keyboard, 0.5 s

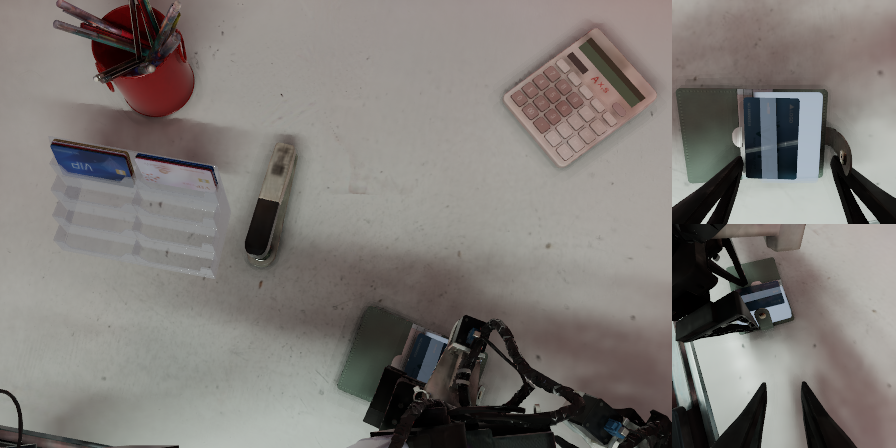R 240 752 -40, -52 75 40, 62 1 78, 35. L 100 788 -11, 12 95 29, 93 0 -36, 85. Camera 817, -1 97 24, 100 1 0

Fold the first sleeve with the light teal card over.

-
